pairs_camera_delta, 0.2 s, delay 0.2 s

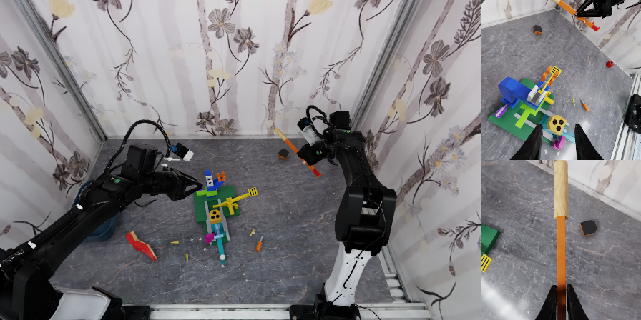R 220 -22 939, -42 11 90, 80 -42 43, 8. L -136 72 791, 75 8 65, 60 32 -73, 30. Camera 903, 0 -64 -77

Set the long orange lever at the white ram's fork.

R: position x=-61 y=-9 z=-64 rotation rx=+6.0 ry=-10.9 rz=-6.0 grip=-8 | L: position x=+13 y=-29 z=-27 rotation rx=-3.5 ry=-3.3 rz=-16.2 grip=+1
